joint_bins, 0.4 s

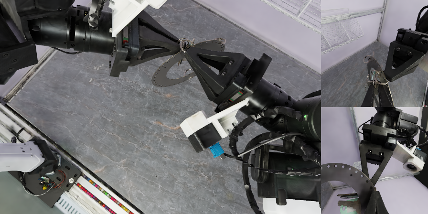R joints 31 102 97 17 -60 -71, 335 65 449, -3 99 11, 14 -11 98, 2. L joints -18 81 105 -48 33 5, 333 106 443, 57 -75 -35, -76 -64 14, 6. Camera 169 7 769, 22 16 -96, 58 -81 0

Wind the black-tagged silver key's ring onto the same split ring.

128 128 128 128 128 128 0 128 128 128 128 128 128 18
